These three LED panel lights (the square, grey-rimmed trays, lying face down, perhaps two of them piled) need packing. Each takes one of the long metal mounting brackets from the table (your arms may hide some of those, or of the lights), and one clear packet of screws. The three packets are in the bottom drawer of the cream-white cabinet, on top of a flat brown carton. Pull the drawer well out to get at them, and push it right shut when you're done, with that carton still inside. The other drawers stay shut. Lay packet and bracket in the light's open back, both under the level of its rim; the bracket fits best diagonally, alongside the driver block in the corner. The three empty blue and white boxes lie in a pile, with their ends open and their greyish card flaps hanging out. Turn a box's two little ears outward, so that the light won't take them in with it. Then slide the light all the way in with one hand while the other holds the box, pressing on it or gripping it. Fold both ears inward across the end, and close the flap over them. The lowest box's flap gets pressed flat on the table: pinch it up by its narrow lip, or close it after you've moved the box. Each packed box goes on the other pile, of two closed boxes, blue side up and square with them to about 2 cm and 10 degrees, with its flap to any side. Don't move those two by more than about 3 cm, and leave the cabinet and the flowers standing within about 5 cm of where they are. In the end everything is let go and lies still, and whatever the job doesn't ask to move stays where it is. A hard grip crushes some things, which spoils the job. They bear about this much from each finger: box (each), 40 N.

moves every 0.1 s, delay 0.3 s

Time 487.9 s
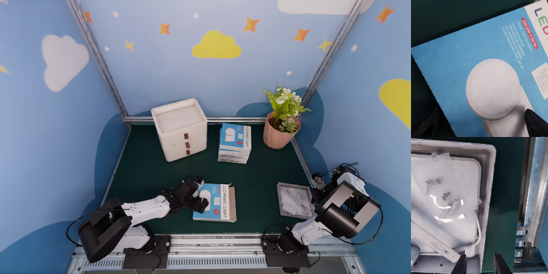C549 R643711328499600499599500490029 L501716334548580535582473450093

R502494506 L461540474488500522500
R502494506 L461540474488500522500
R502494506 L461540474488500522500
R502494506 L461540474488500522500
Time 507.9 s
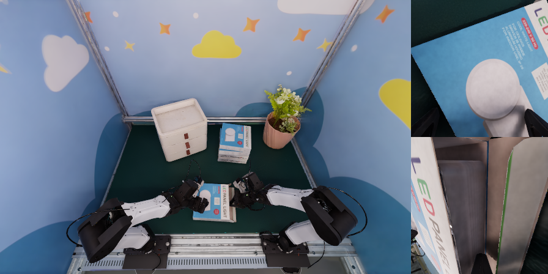C549 R535720329434575500575566496000 L501716334548580535582473450093

R520491512 L461540474488500522500
R514487513501500500500 L461540474488500522500
R506483518 L461540474488500522500
R503481524500498501500 L461540474488500522500
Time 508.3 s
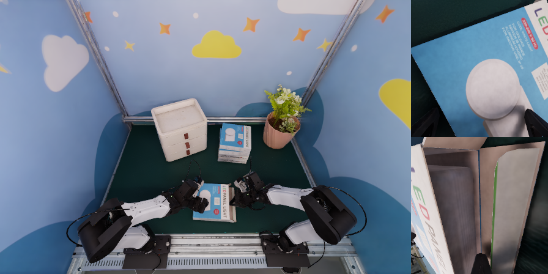C549 R540721331435576502576565493000 L501716334548580535582473450093

R502478531 L461540474488500522500
R501480533 L461540474488500522500
R500484533499498499500 L461540474488500522500
R499487534499498500500 L461540474488500522500
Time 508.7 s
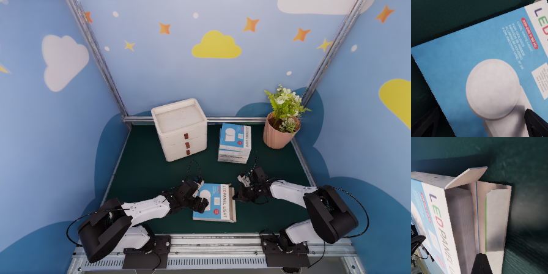C549 R542715341434575504575566495000 L501716334548580535582473450093

R497493533 L461540474488500522500
R497496531 L461540474488500522500
R497498520 L461540474488500522500
R494500515 L461540474488500522500
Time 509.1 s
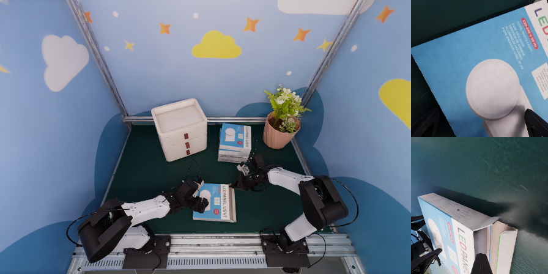C549 R542711352434575504575566496000 L501716334548580535582473450093

R491502512 L461540474488500522500
R491502511 L461540474488500522500
R492503509 L461540474488500522500
R492502506 L461540474488500522500
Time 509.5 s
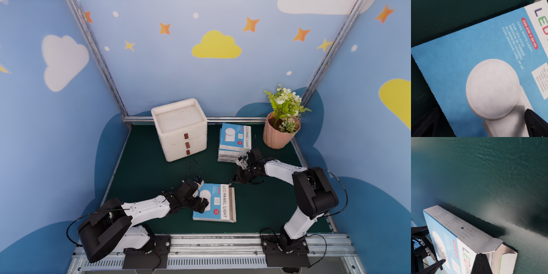C549 R540713358434575503575566495000 L501716334548580535582473450093

R493504505 L461540474488500522500
R492505504 L461540474488500522500
R493506502 L461540474488500522500
R493508500 L461540474488500522500
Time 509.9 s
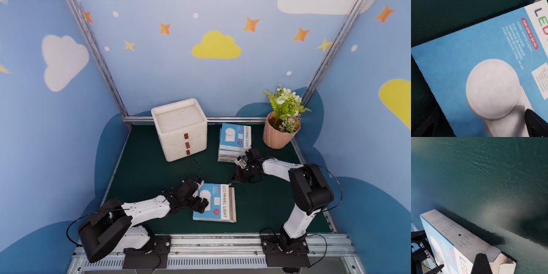C549 R540714360434575502575566495000 L501716334548580535582473450093

R494510499 L461540474488500522500
R495510497 L461540474488500522500
R496507497 L461540474488500522500
R496504497 L461540474488500522500
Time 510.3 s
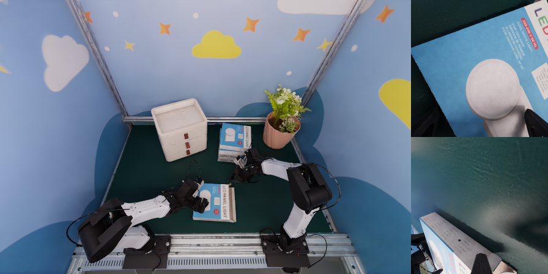C549 R539716361433574504574567497000 L501716334548580535582473450093

R496504497 L461540474488500522500
R496504496 L461540474488500522500
R496504496 L461540474488500522500
R497503496 L461540474488500522500
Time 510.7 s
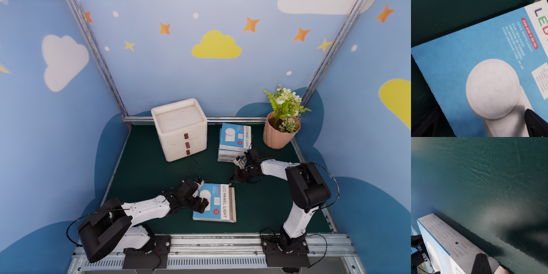C549 R539717361433574504574567497000 L501716334548580535582473450093

R499503498 L461540474488500522500
L461540474488500522500
L461540474488500522500
L461540474488500522500
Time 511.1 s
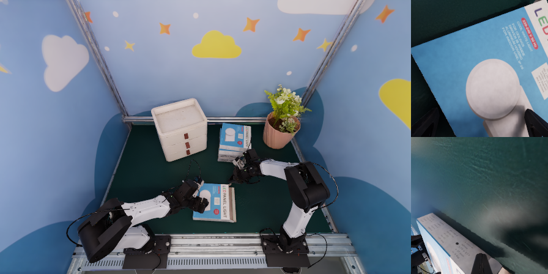C549 R538717360433575503574567496000 L501716334548580535582473450093

L461540474488500522500
L461540474488500522500
R501500496 L461540474488500522500
R502499492 L461540474488500522500
R503497489 L461540474488500522500
R503493488 L461540474488500522500
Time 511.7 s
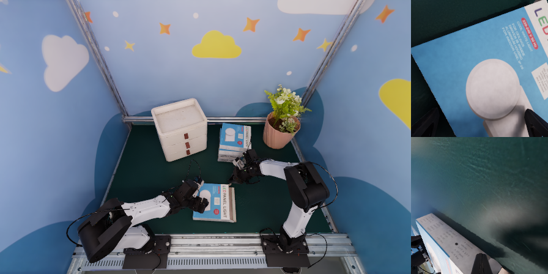C549 R538718360433575502575567495000 L501716334548580535582473450093

R502489487 L461540474488500522500
R500487486504500500500 L461540474488500522500
R503490486503500500500 L461540474488500522500
R506494488 L461540474488500522500
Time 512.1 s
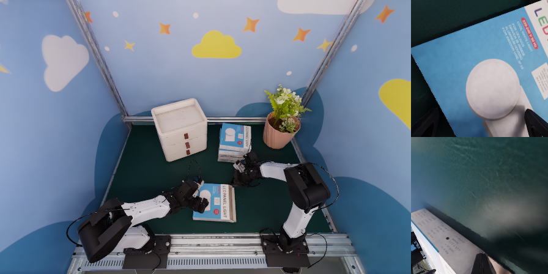C549 R539719355434575500575566493000 L501716334548580535582473450093

R502496493503501500500 L461540474488500522500
R497496496504501501500 L461540474488500522500
R494495502505501501500 L461540474488500522500
R492495505505501501500 L461540474488500522500
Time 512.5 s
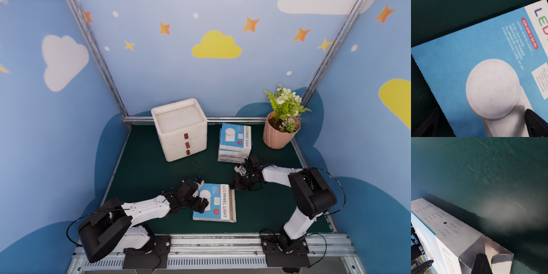C549 R540719349435576499576565493000 L501716334548580535582473450093

R495493507505501501500 L461540474488500522500
R497494505504501501500 L461540474488500522500
R504492492504501501500 L461540474488500522500
R508489478503501500500 L461540474488500522500
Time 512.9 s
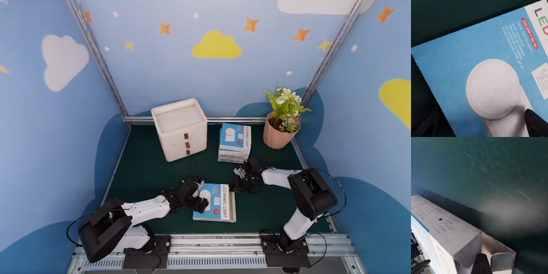C549 R538720348434575500575565494000 L501716334548580535582473450093

R507486468503501500500 L461540474488500522500
R503482468503501501500 L461540474488500522500
R501485466 L461540474488500522500
R501487465 L461540474488500522500
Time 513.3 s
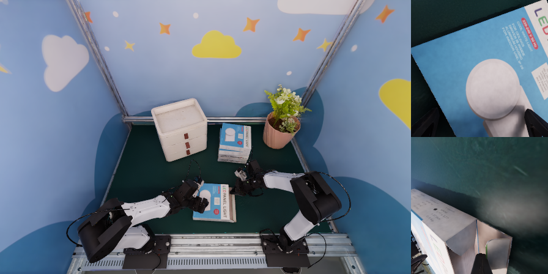C549 R540719341434575500575566494000 L501716334548580535582473450093

R502488464 L461540474488500522500
R502488465500504499500 L461540474488500522500
R503489465500504499500 L461540474488500522500
R503491465499504498500 L461540474488500522500
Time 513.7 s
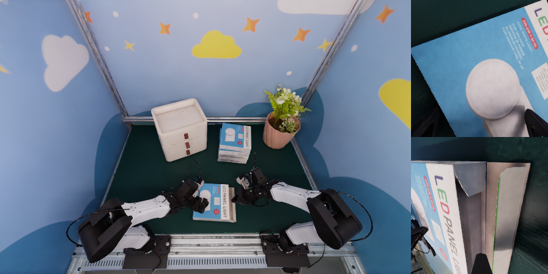C549 R540715329433574501574567496000 L501716334548580535582473450093

R502494468499504498500 L461540474488500522500
R501496472499504498500 L461540474488500522500
R502499478500504498500 L461540474488500522500
R503499489500505498500 L461540474488500522500
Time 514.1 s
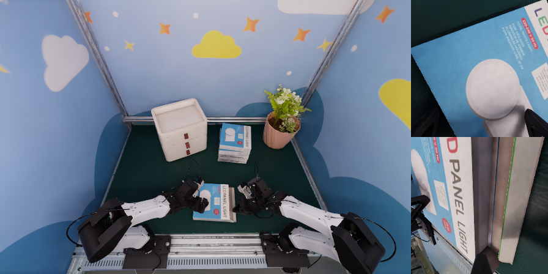C549 R539711314433574500574567497000 L501716334548580535582473450093

R502500493500505498500 L461540474488500522500
R501500494501504498500 L461540474488500522500
R500500492501503499500 L461540474488500522500
R500499494502503500500 L461540474488500522500
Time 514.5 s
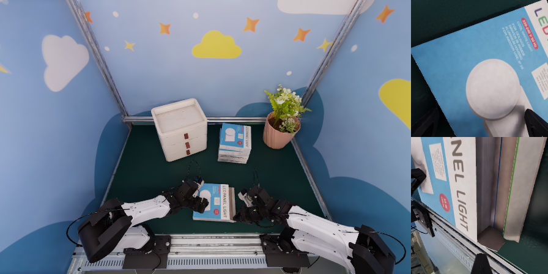C549 R539711308434575500575566496000 L501716334548580535582473450093

R500498496502503500500 L461540474488500522500
R499498497502503500500 L461540474488500522500
R499498497502503500500 L461540474488500522500
R499498498502503500500 L461540474488500522500
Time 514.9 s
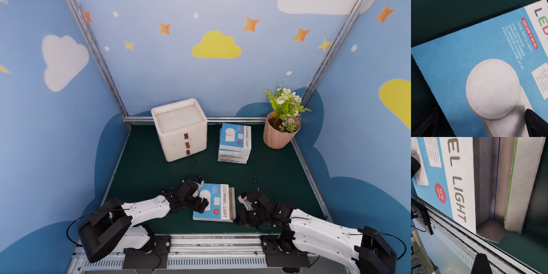C549 R539712305434575499575566496000 L501716334548580535582473450093

R500498501503503500500 L461540474488500522500
R500497504503503501500 L461540474488500522500
R500497505503503501500 L461540474488500522500
R500497504503502501500 L461540474488500522500
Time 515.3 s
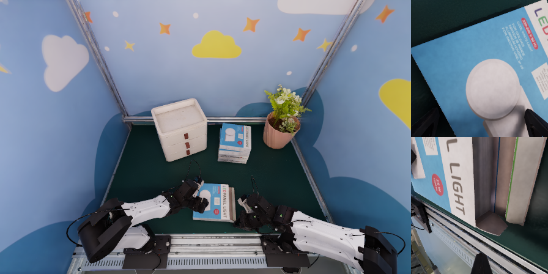C549 R538712302435576499576565496000 L501716334548580535582473450093

R499497504503502501500 L461540474488500522500
R499497504503502501500 L461540474488500522500
R500497504 L461540474488500522500
R500498503 L461540474488500522500
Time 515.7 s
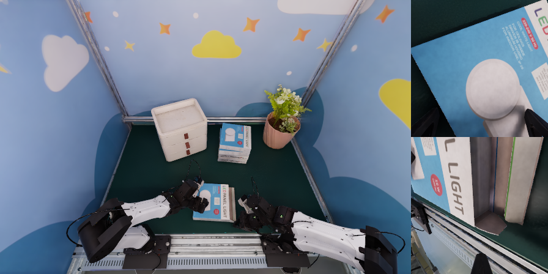C549 R538712303435576501576565495000 L501716334548580535582473450093

R499499502 L461540474488500522500
L461540474488500522500
L461540474488500522500
L461540474488500522500
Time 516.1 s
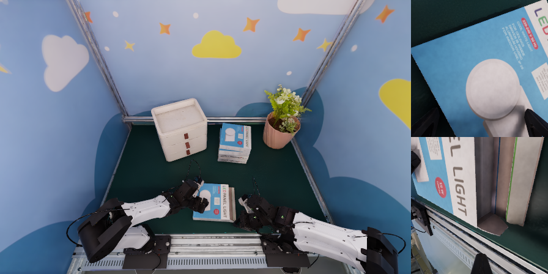C549 R538711303434575503575566496000 L501716334548580535582473450093

R491506501501499503500 L461540474488500522500
R484513502502499505500 L461540474488500522500
R489516501501500502500 L461540474488500522500
R496513502500501500500 L461540474488500522500
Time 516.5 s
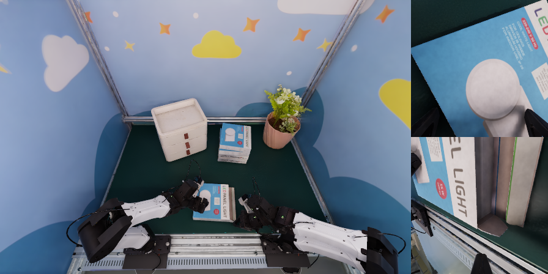C549 R538711304433575504574567496000 L501716334548580535582473450093

R497500509 L461540474488500522500
R498494512502500502500 L461540474488500522500
R499494516 L461540474488500522500
R498493519502497502500 L461540474488500522500
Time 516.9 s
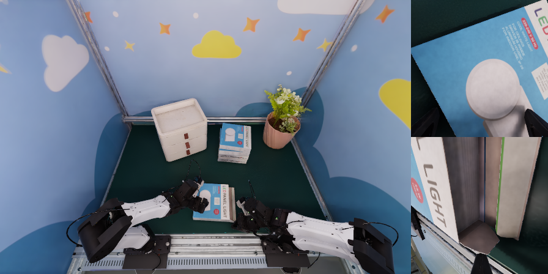C549 R537718303435576503576565495000 L501716334548580535582473450093

R500493518501496502500 L461540474488500522500
R502493516501496503500 L461540474488500522500
R497493512502496503500 L461540474488500522500
R490493508502495504500 L461540474488500522500
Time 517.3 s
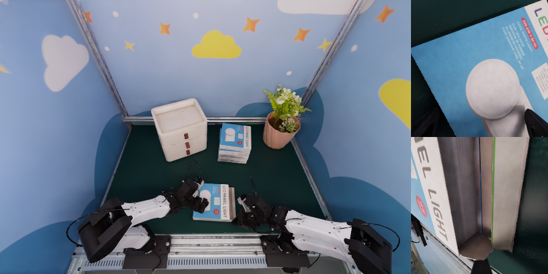C549 R539719308436577504577564493000 L501716334548580535582473450093

R483495504501495503500 L461540474488500522500
R479494503502496504500 L461540474488500522500
R480491504503497504500 L461540474488500522500
R485489508503499504500 L461540474488500522500
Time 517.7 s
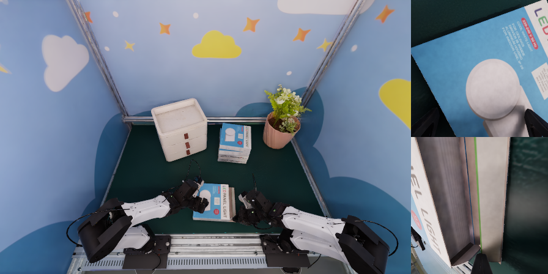C549 R540721311437578503577563492000 L501716334548580535582473450093

R496488516502500504500 L461540474488500522500
R503487519502500503500 L461540474488500522500
R507488520503499503500 L461540474488500522500
R504491510502496502500 L461540474488500522500
